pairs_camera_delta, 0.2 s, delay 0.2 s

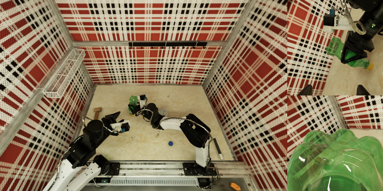R -83 66 849, -79 -41 45, 58 -28 77, 56. L -129 120 646, 47 -44 76, 30 89 33, 52. Camera 883, 0 -63 -77

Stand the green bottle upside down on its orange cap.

R: position x=-11 y=-27 z=+59 rotation rx=+18.1 ry=+11.3 rz=-2.3 grip=-40 | L: position x=+0 y=+1 z=+1 rotation rx=-0.1 ry=+0.0 rz=+0.1 grip=+1
